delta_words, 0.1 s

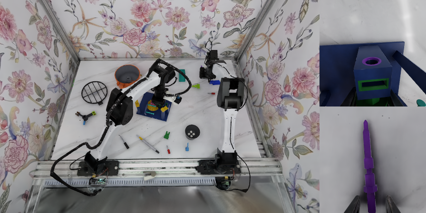R 303 887 747, -1 90 45, 100 4 -6, 33. L 10 831 494, 6 99 -12, -32 -10 -94, 38. Camera 903, 0 87 50, 100 0 0

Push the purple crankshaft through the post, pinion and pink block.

R up 2 away 1 tipaway 0 open 1 L right 0 tipaway 0 close 38
